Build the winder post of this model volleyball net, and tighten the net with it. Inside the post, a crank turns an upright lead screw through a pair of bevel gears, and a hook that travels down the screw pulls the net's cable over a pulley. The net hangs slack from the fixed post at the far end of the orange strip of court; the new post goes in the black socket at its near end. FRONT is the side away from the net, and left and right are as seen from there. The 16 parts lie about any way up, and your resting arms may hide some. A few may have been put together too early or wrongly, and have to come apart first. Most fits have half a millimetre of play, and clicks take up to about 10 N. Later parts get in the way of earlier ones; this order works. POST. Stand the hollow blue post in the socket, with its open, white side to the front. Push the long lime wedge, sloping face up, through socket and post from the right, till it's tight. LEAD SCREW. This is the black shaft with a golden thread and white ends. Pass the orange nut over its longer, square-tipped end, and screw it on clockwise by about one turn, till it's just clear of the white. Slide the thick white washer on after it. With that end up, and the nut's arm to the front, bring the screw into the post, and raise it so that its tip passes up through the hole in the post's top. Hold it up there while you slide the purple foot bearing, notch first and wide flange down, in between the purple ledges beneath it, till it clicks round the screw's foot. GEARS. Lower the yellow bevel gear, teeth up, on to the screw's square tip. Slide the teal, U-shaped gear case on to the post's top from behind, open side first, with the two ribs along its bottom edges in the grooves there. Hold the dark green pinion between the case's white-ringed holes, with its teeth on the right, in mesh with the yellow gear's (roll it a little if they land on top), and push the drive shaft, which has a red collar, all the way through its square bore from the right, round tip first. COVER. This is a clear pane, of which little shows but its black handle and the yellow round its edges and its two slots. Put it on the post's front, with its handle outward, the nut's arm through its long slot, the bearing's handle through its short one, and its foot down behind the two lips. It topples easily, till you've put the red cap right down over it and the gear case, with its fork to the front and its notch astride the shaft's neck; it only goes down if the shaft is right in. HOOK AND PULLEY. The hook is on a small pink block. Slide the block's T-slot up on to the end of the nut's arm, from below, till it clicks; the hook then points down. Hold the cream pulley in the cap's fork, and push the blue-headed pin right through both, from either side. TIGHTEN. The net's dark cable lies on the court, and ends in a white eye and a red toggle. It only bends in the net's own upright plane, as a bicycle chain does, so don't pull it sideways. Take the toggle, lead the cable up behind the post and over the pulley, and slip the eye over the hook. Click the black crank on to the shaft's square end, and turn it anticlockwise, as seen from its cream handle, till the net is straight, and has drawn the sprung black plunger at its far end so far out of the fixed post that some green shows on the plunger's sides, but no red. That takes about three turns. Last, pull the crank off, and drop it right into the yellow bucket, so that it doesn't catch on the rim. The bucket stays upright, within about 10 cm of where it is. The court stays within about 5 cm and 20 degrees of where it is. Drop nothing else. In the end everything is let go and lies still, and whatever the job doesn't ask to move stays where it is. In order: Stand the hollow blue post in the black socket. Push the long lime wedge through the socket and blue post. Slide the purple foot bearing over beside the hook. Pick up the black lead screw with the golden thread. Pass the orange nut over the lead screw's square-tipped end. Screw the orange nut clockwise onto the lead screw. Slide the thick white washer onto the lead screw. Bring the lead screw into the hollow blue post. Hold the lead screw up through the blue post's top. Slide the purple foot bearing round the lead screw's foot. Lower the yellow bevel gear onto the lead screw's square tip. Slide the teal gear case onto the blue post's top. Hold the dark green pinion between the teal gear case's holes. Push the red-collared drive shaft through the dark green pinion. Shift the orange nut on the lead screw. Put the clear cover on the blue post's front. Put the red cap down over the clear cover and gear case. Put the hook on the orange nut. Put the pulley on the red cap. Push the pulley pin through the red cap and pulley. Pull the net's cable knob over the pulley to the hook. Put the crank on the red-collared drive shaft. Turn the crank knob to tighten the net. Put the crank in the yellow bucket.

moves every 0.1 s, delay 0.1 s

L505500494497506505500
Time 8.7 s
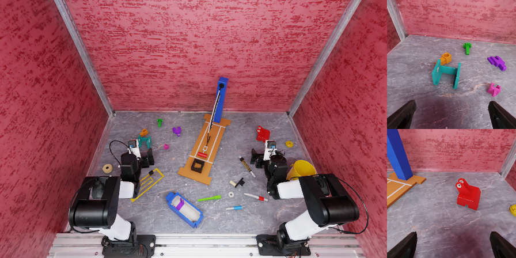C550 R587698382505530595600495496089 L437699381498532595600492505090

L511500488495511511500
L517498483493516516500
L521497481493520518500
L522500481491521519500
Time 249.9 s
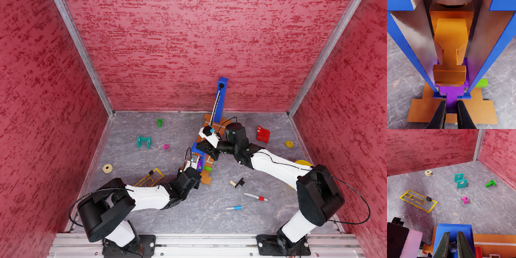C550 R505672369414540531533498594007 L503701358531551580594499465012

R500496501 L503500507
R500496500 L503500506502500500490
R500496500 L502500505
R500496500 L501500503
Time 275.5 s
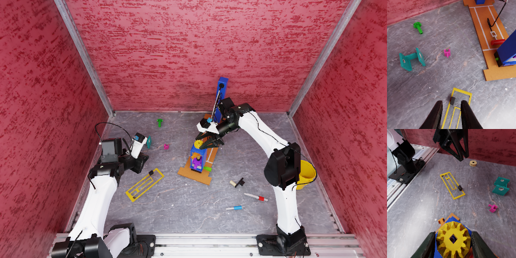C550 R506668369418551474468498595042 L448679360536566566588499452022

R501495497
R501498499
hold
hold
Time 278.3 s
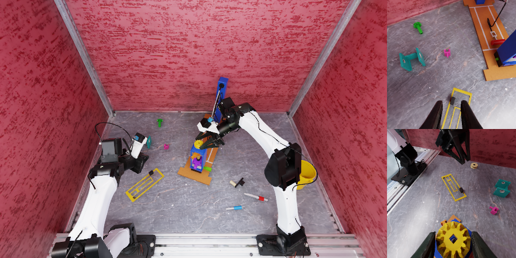C550 R506667368418551473468498595042 L448679360536566566588499452022

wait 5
R500501500
R500502500
R500502500
R500502500
R500502500
R500502500
R500502500
R500502500
R500502500
hold
hold
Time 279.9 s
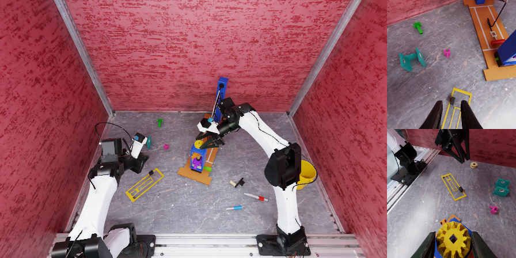C550 R506667368418551473468498595042 L448679360536566566588499452022

hold
hold
R500502500
R500505500
R500506500
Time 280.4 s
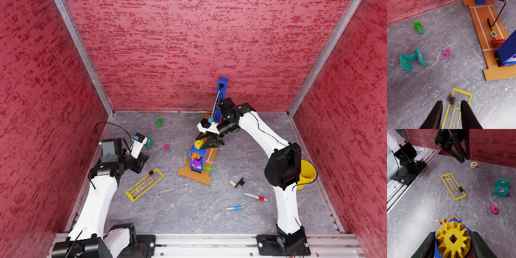C550 R506668368418551473468498595042 L448679360536566566588499452022

R500506500
R500502501
hold
R500496500
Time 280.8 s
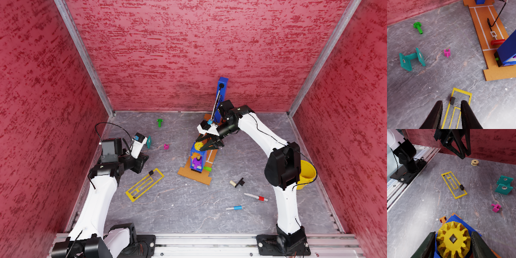C550 R506671369418551473468499595042 L448679360536566566588499452022

R500496500
R500496500
R500496500
R500497500
R500497500
R500497500
R500497500
R500497500
R500497500
R500497500
R499500499
R498502498
R498504498
R498504498
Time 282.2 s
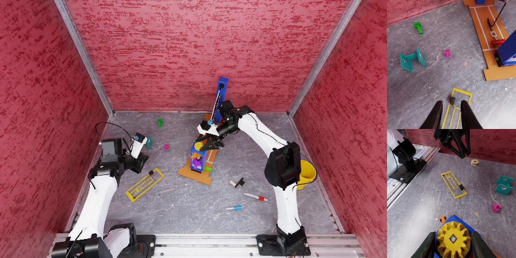C550 R506671369418551473468499595042 L448679360536566566588499452022

R498502498
R498502498
R498502498
R498502498
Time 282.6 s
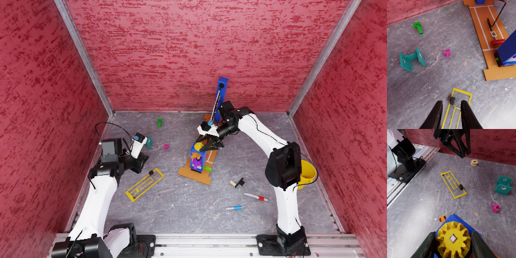C550 R506672369418550473468498595042 L448679360536566566588499452022

R498502498
R499502498
hold
hold
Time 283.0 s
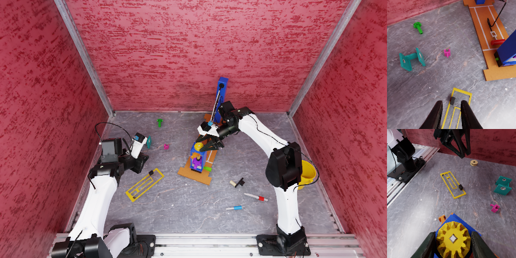C550 R506672369418550474468497595042 L448679360536566566588499452022

hold
hold
hold
R501501501500500500514
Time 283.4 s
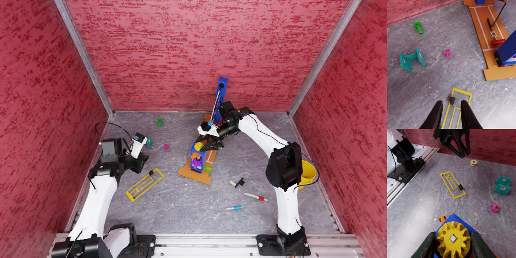C550 R506672369418550474468498595042 L448679360536566566588499452022

R502500502500501500512
R502500502500501500511
R502499501
R508495503
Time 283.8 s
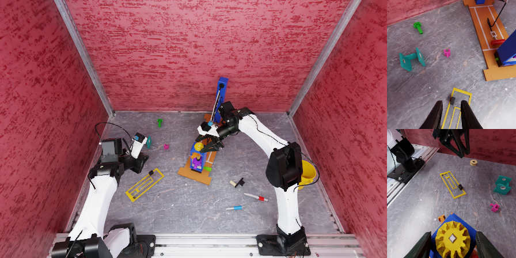C550 R506672369418550474469498595053 L448679360536566566588499452022

R513492504
R513491504
R514489505
R513492503
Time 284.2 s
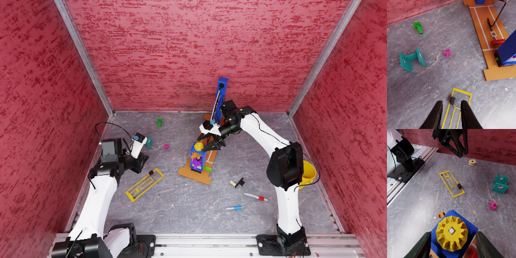C550 R509670370417550475469497595053 L448679360536566566588499452022

R511495501
R511498501
R510499501497499500500
R510500502497499500500
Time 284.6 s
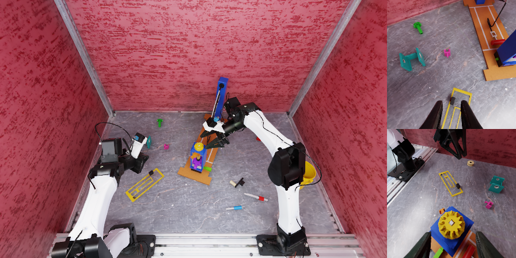C550 R512667371417551476469495595053 L448679360536566566588499452022

R510502502496499499500
R507503502496499500500
R504504501496499500500
R502505499496499500500
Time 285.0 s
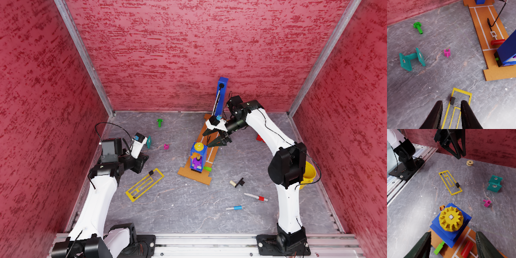C550 R514666372417551476470494595053 L448679360536566566588499452022

R501505500496499500500
R501505500497499500500
R501505501497499500500
R501504500497499500500
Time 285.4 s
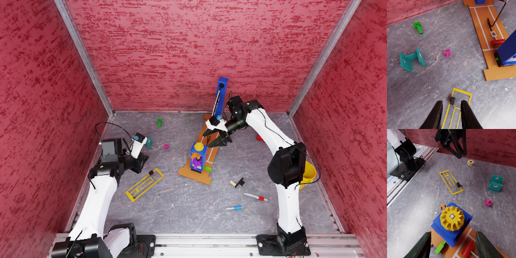C550 R514666371418551475469496595053 L448679360536566566588499452022

R501502500
hold
R500497499
R499497500
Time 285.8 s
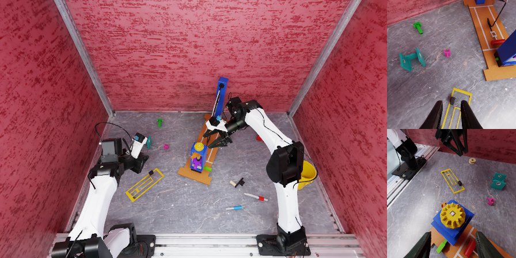C550 R515668372418551474468498595053 L448679360536566566588499452022

R499498500
hold
hold
hold
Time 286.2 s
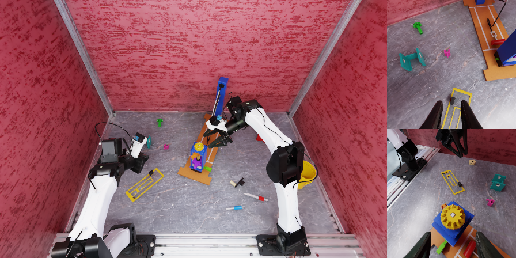C550 R515667371418550474468498595053 L448679360536566566588499452022

R510501498499508499487 L495507512497496500540
R520502496499516498487 L489514524494493501540
R525498496500521497493 L483519534492489502540
R524482502507522498500 L479516540493486504527
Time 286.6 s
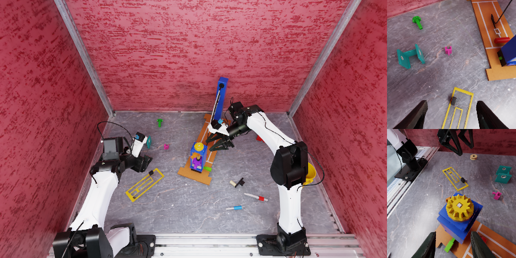C550 R518672368417551475475507597041 L447683363535570562589496455064

R519478508510520498500 L479511539495486504519
R518485507508520497500 L478510540495486504506
R520494507505521496500 L478512540494485504500
R521496506504521496500 L479513537494486504500
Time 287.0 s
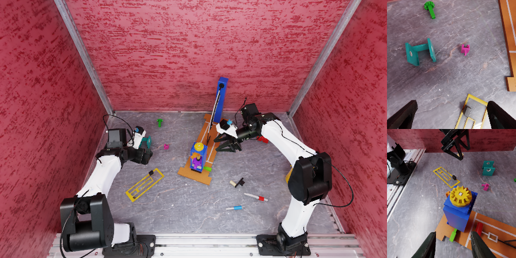C550 R525668367415552492494505600041 L441689374525577559594495466086

R522493507505521496500 L479515537493485504500
R522490507505522496500 L479516536493485504500
R522490506505521496500 L480516535492486504500
R524491505505522496500 L483522532493487504500
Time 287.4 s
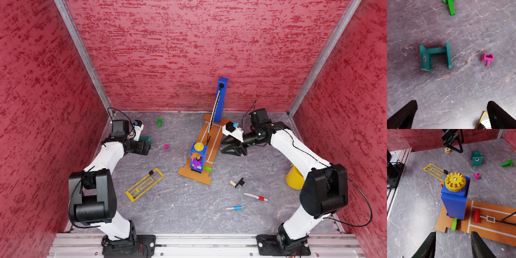C550 R532669365417555506512507599041 L436695386516582555597496478086

R526492505505524495500 L485527530493489504500
R523492506505522495500 L489526523493491503500
R526491506505524495500 L492523519496493502500
R530492506505527495500 L495518516499495502500
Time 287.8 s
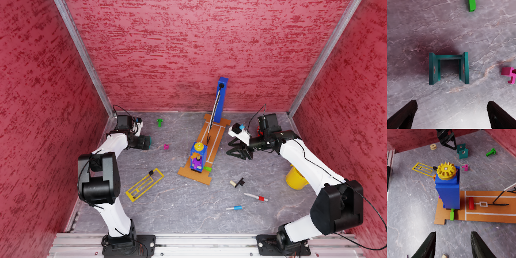C550 R539668364423559522532507594041 L432704395509587549599497487086

R536494504504530495500 L498510511500497501500
R538492504504531495500 L498505509
R538490506505532495500 L498501507
R538491506504532495500 L498499506
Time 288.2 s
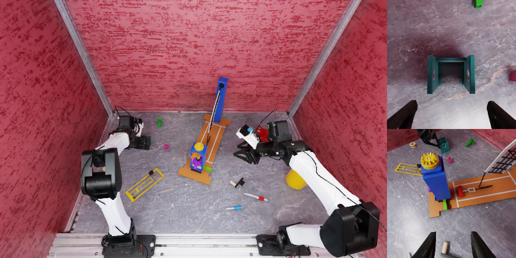C550 R548669361432563537552506585041 L432707397508587549599497488086

R529493507504525496500 L498500505
R528493508504523496500 L498501504
R527494507504522496500 L498501503
R527495505504522496500 L499502501
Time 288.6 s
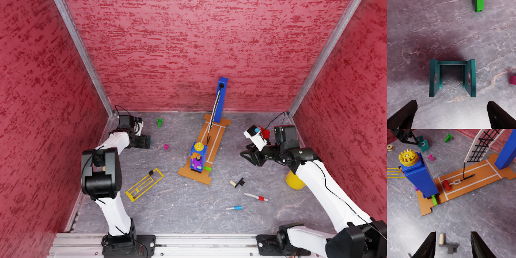C550 R555668361444566550569505572041 L432707398508586550599498489086

R523493504505518497500
R520493504505516497500
R519494504505515497500
R519495503504514498500
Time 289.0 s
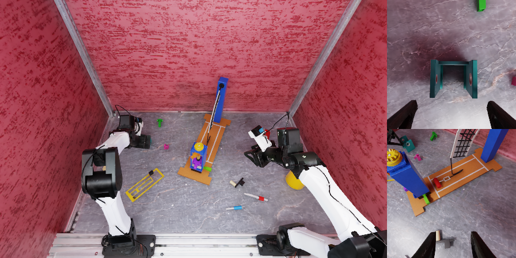C550 R560668361452567556578503563041 L431707398507587550599498490086

R518494502504514498500
R518493502505513498500
R517493502505513498500
R514493503505511498500
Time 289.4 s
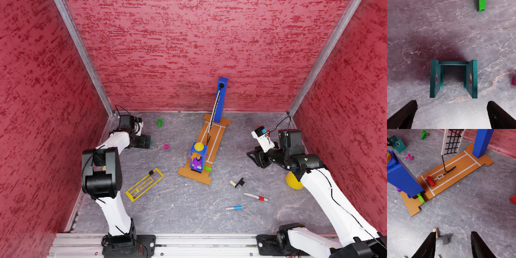C550 R563668360458569560583502556041 L431707398507587550599498490086

R512493504505509498500
R509493505505507498500
R508492505506506499500
R507492505506505499500
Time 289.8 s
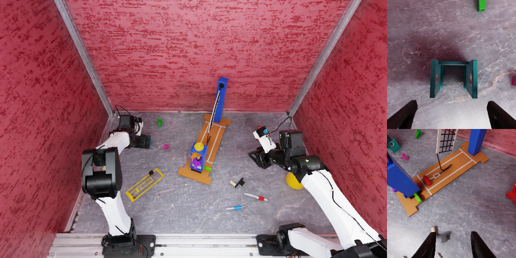C550 R565669360461569561585502552041 L431707398507587550599498490086

R507492505506505499500
R506491505506504499500
R504492505505503500500
R501494504504502500500
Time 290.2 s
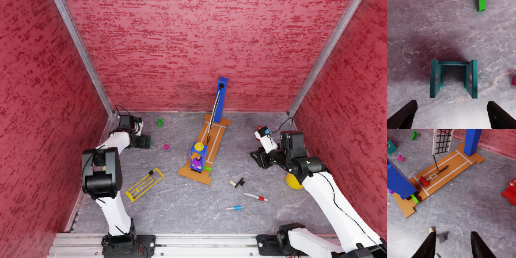C550 R566668360464568564587499550041 L431707398507587550599498490086

R500498503
hold
hold
hold
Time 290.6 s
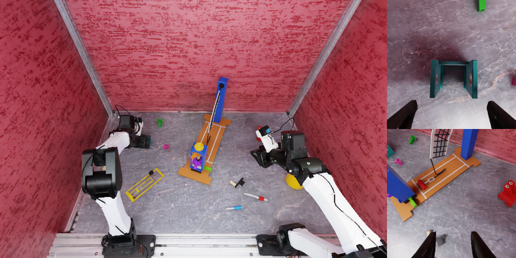C550 R566667361465566566588498548041 L431707398507587550599498490086

hold
hold
L501507504
L502512507500500501500
L503515508
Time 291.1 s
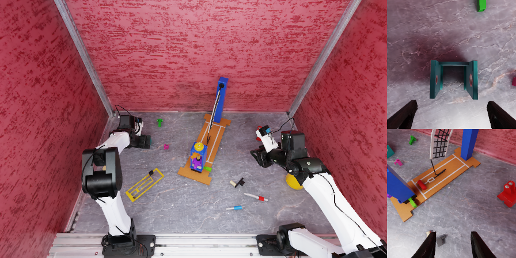C550 R566667361465566566588498548041 L432709399507587549599498490086

L503512508
L501508508
L499505508
L499505508
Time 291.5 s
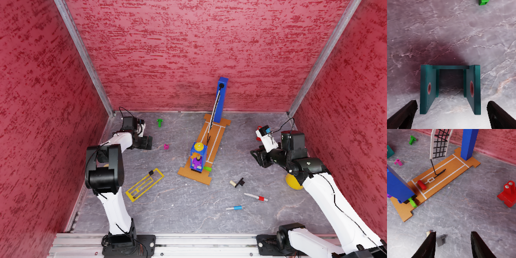C550 R566667361465566566588498548041 L433713400507587548599499489086

L500504506
L500504506
L500505506
L500504505
